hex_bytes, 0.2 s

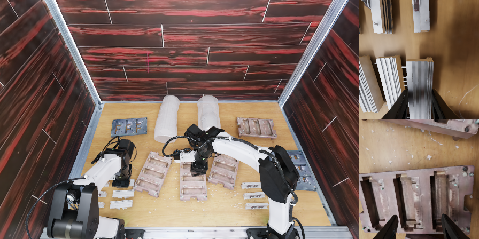R 62 809 371, -24 97 -8, 9 11 99, 56. L -256 844 324, -17 99 1, 0 -1 100, 28. Camera 890, 0 78 63, 100 1 0

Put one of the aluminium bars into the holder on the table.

8998716DE9118EFB0D4ED80988A6657427D3825FFF
